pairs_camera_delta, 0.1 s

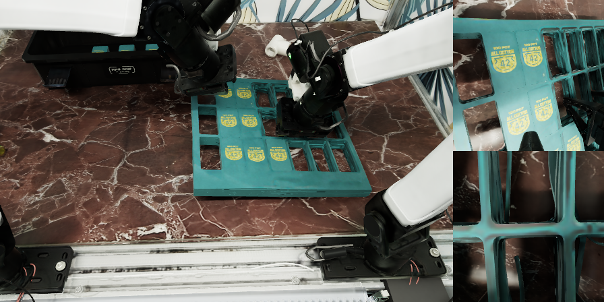R 138 -42 717, -17 32 93, 99 3 17, 49. L -6 -119 638, 35 23 91, 94 -12 -33, 0. Camera 563, 1 -62 -78

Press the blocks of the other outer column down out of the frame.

R: position x=-6 y=+0 z=-7 rotation rx=-1.2 ry=-3.6 rz=+6.6 grip=-42 | L: position x=+18 y=+5 z=+7 rotation rx=+0.0 ry=+0.3 rz=-0.3
